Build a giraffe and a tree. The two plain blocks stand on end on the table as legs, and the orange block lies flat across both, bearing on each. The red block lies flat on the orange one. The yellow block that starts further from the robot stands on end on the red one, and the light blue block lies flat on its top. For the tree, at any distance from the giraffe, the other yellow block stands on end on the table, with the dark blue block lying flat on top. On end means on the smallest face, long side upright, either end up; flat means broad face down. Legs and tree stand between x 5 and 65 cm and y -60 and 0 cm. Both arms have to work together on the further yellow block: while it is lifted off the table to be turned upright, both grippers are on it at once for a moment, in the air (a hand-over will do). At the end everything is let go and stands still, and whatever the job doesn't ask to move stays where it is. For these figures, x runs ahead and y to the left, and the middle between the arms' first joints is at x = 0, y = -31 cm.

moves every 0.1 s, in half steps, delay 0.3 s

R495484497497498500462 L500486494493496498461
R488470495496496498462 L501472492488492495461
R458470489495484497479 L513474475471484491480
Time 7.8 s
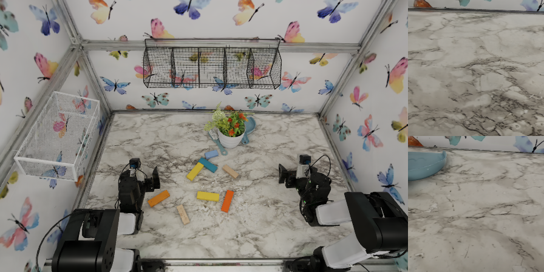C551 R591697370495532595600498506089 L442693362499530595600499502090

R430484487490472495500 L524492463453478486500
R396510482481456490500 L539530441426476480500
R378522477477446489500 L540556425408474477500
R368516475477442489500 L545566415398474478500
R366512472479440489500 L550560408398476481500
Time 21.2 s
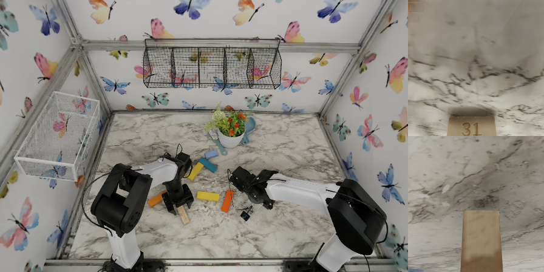C551 R564707342540581543428499569024 L479718330515596477589497545051

R500514500 L505510488
R499510501 L505510488
R499510501 L505510488
R499510501 L505510488
R499510501 L504508489
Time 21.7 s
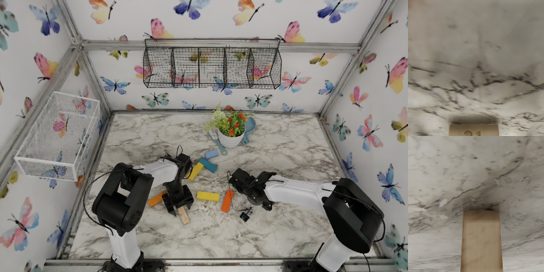C551 R564709342540581543428499569024 L479719329515596476589497545051

R499510501 L502504493
R499510501500502500528 L502502496499500501460
R499510501499504501528 L500502497499500501460
R500508500499504501524 L497502497499500501467
L495502497498498504476
R500494500 L495502497498500504476
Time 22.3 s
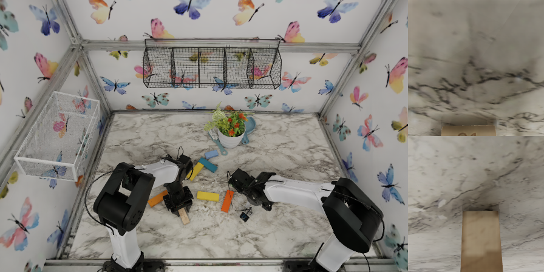C551 R563711342541581543428499569050 L481720328516595475590496544025

R500494500 L495502497498500504476
R500494500 L495502497
R500492500 L495502497
R500492500 L495502497
R500492500 L495502497
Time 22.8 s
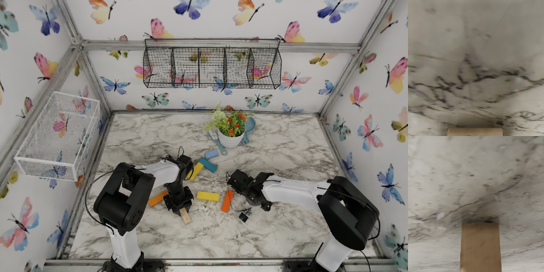C551 R563712342541581543428499570050 L481720328516595475590496544025

R500492500 L495502497
R499494501 L495502497
R499496501 L495502497
L495502497
L495502497
R497498503 L495502497
R497498503 L495502497
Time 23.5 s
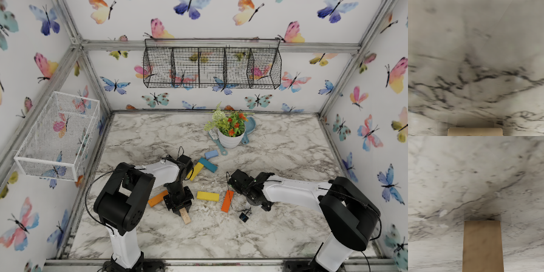C551 R563711342541581542428499570050 L481720328516595475590496544025

R497498503 L495502497
L495502497
L495502497
L495502497
R499490496 L495502497
R496480490500502500500 L495502497
R490458482501504501500 L495502497
R483442478 L495502497
R479422473499504499500 L493484495
R482412471496506496500 L492468494
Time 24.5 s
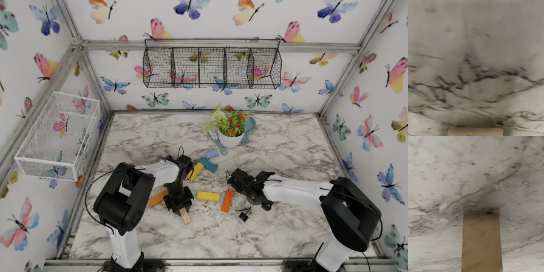C551 R563709342540581542429499570050 L481720328516595475590496544025

R495424515492504491500 L500448500508504503490
R510440560489502488500 L513430512521506500490
R523464602489504488505 L548422533546516491490
R528490625488504487505 L572424546565522486490
R519508624489502488500 L592430547573528483490
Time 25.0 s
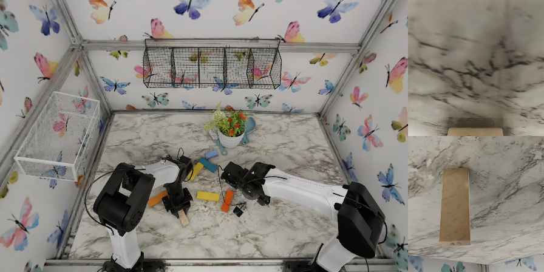C551 R555690344538581545430493571050 L480718326512596473591501542025

R510514620491502490500 L598436547578530482490
R504520595493500493500 L602440546578530482490
R501526574495502494500 L603440547579532481490
R506532540493500493500 L610438549582532478490
R506534524495500494500 L613434549582532475490
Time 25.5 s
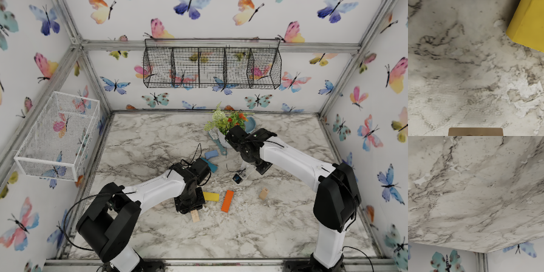C551 R558686370542581541436494577055 L495707328515599506597484518025

R506532510493500493500 L620430548584534474490
R505526506495500494500 L624424550585536473490
R504524507496500496500 L629426546585536470490
R504522504496500496500 L630430545585538470490
R504522504496500496500 L632434541585536470490
